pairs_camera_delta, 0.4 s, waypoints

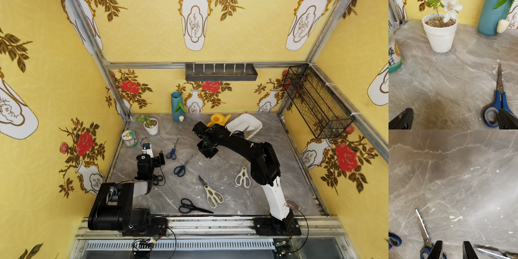R 62 141 917, -9 52 85, 69 64 -33, 19. L -233 135 916, -4 -46 89, 100 -10 0, 87. Camera 888, -1 -63 -77

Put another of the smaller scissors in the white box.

R: position x=-120 y=+71 z=-49 rotation rx=-2.2 ry=-7.4 rz=-7.6 grip=-1 | L: position x=+0 y=+0 z=+0
